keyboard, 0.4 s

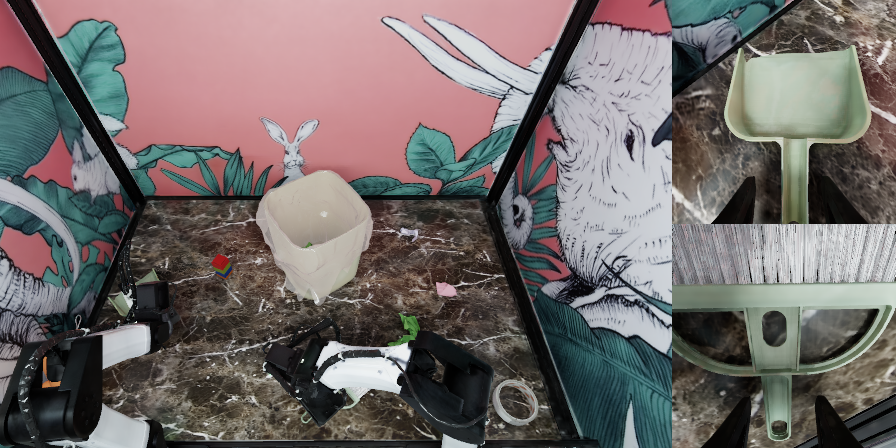R -38 896 210, -3 100 -6, 67 -2 -74, 46. L -465 886 419, -50 72 49, 71 2 70, 46. Camera 912, 0 78 63, 100 0 0

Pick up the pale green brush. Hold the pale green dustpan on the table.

R> x16 L> a1 x16
